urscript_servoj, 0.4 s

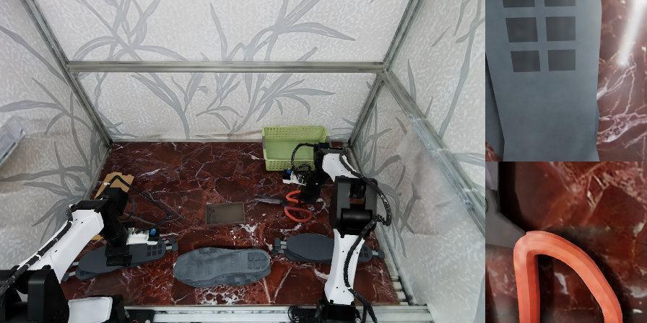R joints -4 126 96 -59 -15 -76, 427 -297 29, 6 25 -97, 95 -32 -3, 76. L joints 1 75 49 -66 -1 80, 191 304 75, -4 0 -100, -98 -17 4, 86. Camera -124 -59 888, 64 0 -76, 0 -100 0
servoj([-0.0736, 2.1956, 1.6835, -1.0235, -0.2647, -1.3332]) # right
rq_move(48) # right
servoj([0.0143, 1.3076, 0.8479, -1.1439, -0.0142, 1.3986]) # left
rq_move(21) # left

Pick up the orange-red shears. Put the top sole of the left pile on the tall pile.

servoj([-0.0676, 2.2177, 1.6436, -0.9420, -0.2576, -1.3194]) # right
rq_move(50) # right
servoj([0.0150, 1.3470, 0.7616, -0.9798, -0.0158, 1.4005]) # left
rq_move(20) # left
